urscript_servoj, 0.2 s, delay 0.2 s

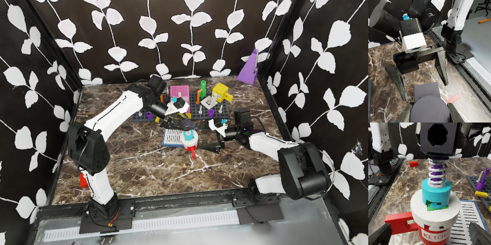R joints 9 74 28 8 -73 -37, 227 -98 163, 5 98 -19, 100 -6 -3, 90. L joints -33 106 95 -63 62 71, 243 -32 247, -39 -82 -43, -91 42 2, 36. Camera -160 3 880, 55 -4 -84, -9 -100 -1
servoj([0.1495, 1.2906, 0.4869, 0.1315, -1.2711, -0.6456]) # right
rq_move(0) # right
servoj([-0.5819, 1.8489, 1.6666, -1.0994, 1.0897, 1.2411]) # left
rq_move(154) # left

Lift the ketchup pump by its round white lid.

servoj([0.2742, 1.4214, 0.4500, 0.5597, -1.1767, -0.3981]) # right
rq_move(1) # right
rq_move(255) # left
